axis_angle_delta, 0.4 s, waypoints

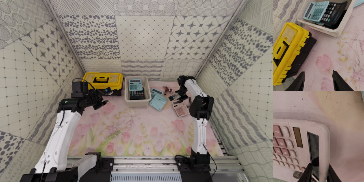R 462 -335 44, -10 -10 -99, 95 29 -12, 27. L 326 264 274, 64 -32 -70, -74 -50 -45, 50. Camera -44 60 799, 63 0 -77, 0 -100 0

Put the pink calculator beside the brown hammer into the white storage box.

right position: -1.9 0.0 4.6; rotation: 0.31 -0.94 0.15 4.8; gripper: 0.5
left rotation: -0.63 0.14 -0.77 0.1; gripper: 5.0
